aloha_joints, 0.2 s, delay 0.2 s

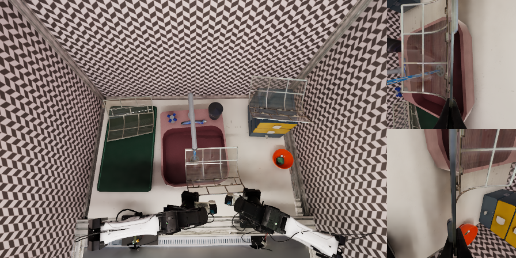R joints 65 43 48 -75 31 -30, 138 -213 177, 57 4 -82, 82 -2 57, 0. L joints -83 73 64 -52 -30 22, 125 19 204, 54 -35 -77, -82 0 -57, 0. Camera 89 27 1150, 35 0 -94, -1 -100 0
[-1.449, 1.270, 1.115, -0.907, -0.520, 0.386, 0.00, 1.135, 0.754, 0.832, -1.310, 0.533, -0.519, 0.01]

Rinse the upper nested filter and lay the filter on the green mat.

[-1.431, 1.220, 1.067, -0.906, -0.477, 0.406, 0.00, 1.179, 0.805, 0.840, -1.289, 0.533, -0.497, 0.00]
